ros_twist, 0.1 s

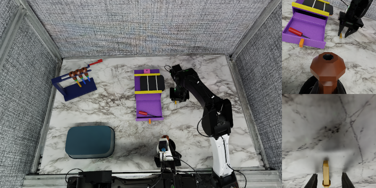R 421 -163 20, -8 0 -100, -9 -100 1, 33. L 157 -67 135, 90 -9 -43, 3 -96 27, 20. Camera 32 49 914, 44 -1 -90, -2 -100 0

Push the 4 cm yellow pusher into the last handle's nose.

right_twist: {linear: {x: 0.000, y: 0.000, z: 0.000}, angular: {x: 0.00, y: 0.00, z: 0.00}}
right_gripper: {position: 0.033}
left_twist: {linear: {x: 0.000, y: 0.000, z: 0.000}, angular: {x: 0.00, y: 0.00, z: 0.00}}
left_gripper: {position: 0.000}
